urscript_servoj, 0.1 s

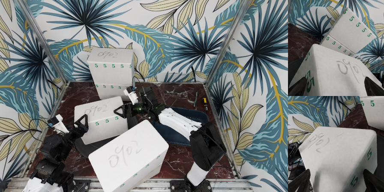R joints 35 97 70 -3 -37 20, 331 56 222, 20 89 -40, 68 -42 -60, 94. L joints -16 20 16 -1 -10 -40, 261 254 234, 99 -12 -11, -3 -78 62, 94. Camera -109 -55 877, 63 -1 -78, 0 -100 2
servoj([0.6158, 1.6897, 1.2171, -0.0553, -0.6520, 0.3571]) # right
rq_move(0) # right
servoj([-0.2827, 0.3552, 0.2779, -0.0134, -0.1717, -0.6942]) # left
rq_move(0) # left

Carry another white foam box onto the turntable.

servoj([0.6555, 1.7292, 1.1927, 0.1081, -0.7844, 0.3147]) # right
servoj([-0.2943, 0.3278, 0.2104, 0.1343, -0.0173, -0.7075]) # left
